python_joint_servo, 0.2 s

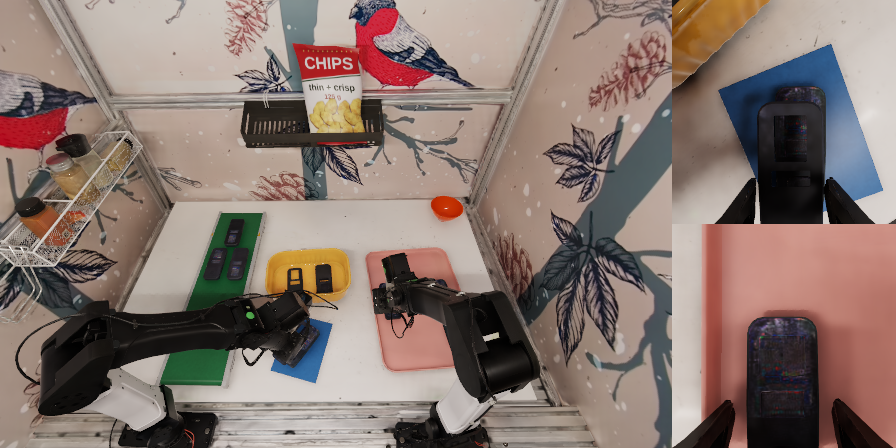R joints 18 93 45 -16 5 9, 335 -214 20, 42 5 -90, 12 -99 0, 66. L joints -57 87 50 -35 -7 -23, 191 50 58, 28 -19 -94, -54 -84 0, 46. Camera -131 -86 847, 68 4 -74, 4 -100 -1
right.servo_j([0.315, 1.628, 0.780, -0.279, 0.086, 0.150])
right.gripper.move(0.066)
left.servo_j([-0.990, 1.512, 0.875, -0.604, -0.126, -0.400])
left.gripper.move(0.046)

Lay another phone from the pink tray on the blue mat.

left.servo_j([-0.996, 1.529, 0.877, -0.576, -0.130, -0.406])
left.gripper.move(0.035)
